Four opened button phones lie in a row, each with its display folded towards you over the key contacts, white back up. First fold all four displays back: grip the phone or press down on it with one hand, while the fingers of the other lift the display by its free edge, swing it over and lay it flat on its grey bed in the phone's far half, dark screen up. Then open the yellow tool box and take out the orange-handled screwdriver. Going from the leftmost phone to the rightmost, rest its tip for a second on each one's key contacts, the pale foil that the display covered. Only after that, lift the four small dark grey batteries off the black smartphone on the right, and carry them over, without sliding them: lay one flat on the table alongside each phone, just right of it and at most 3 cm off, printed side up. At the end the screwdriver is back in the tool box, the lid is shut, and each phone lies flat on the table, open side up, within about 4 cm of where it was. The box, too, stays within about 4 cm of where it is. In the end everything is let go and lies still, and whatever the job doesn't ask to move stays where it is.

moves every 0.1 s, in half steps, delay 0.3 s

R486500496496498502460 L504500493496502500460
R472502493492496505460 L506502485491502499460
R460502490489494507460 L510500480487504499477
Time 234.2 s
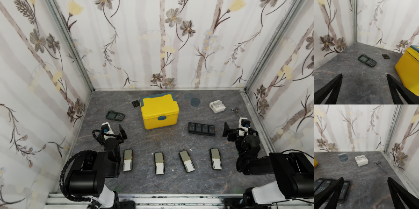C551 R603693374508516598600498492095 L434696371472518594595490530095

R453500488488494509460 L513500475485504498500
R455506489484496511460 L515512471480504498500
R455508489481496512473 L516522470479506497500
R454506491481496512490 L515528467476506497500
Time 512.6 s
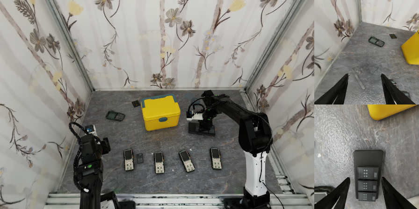C551 R561717383478597500514503599068 L424687348478559578596500527070

R496510514506502501500
R498514511
R498516511
R498514508
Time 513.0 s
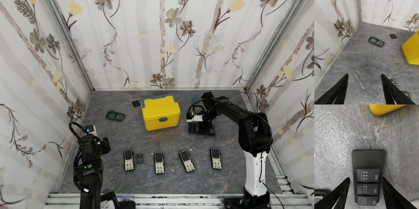C551 R562719383478598502515501599068 L424687348478559578596500527070

R498512508
R498510508
R498506508
R498506508
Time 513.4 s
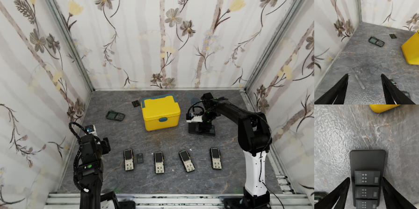C551 R562721383478598502515501599068 L424687348478559578596500527070

R499504506
R499502506
R499502506
R499502506
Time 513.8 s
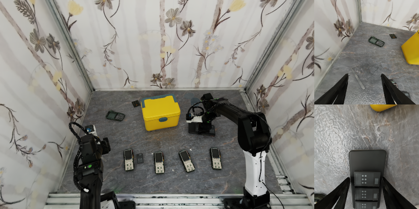C551 R562722384478597502515501599068 L424687348478559578596500527070

R499502506
R498502503
hold
hold
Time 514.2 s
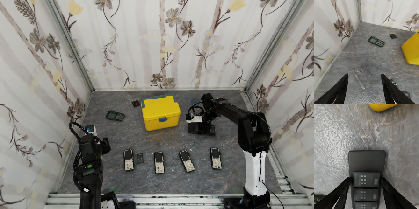C551 R561722384478597503515500599068 L424687348478559578596500527070

hold
hold
R500500500500500500495
R500500500500500500495
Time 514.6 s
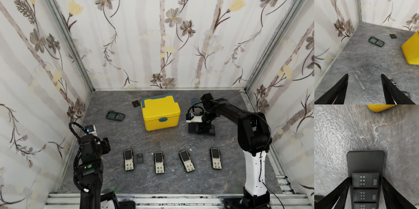C551 R561722384478597504515500599068 L424687348478559578596500527070

R500500500500500500494
R500500500500500500494
R500500500500500500494
R500500500500500500494
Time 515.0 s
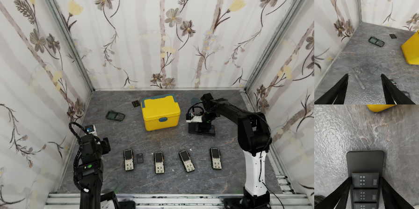C551 R561722384478597504516500599063 L424687348478559578596500527070

R500500500500500500494
R500500500500500500494
R500500500500500500494
R500500500500500500495
